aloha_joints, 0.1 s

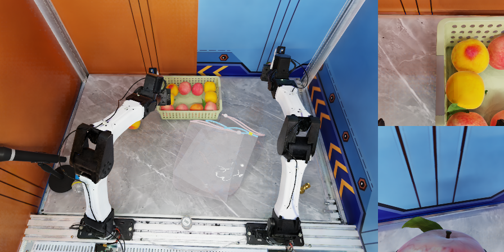R joints -3 140 120 -11 7 2, 673 -358 153, 85 -16 -51, -17 -98 3, 55. L joints -20 116 89 -18 -16 -15, 527 158 141, 74 2 -68, 3 -100 -1, 87. Camera -99 -11 933, 51 3 -86, 3 -100 -1
[-0.353, 2.019, 1.554, -0.318, -0.276, -0.262, 0.93, -0.047, 2.437, 2.086, -0.197, 0.121, 0.040, 0.59]

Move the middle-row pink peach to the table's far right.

[-0.353, 2.019, 1.554, -0.318, -0.276, -0.262, 0.94, -0.104, 2.481, 2.153, -0.128, 0.077, 0.023, 0.55]
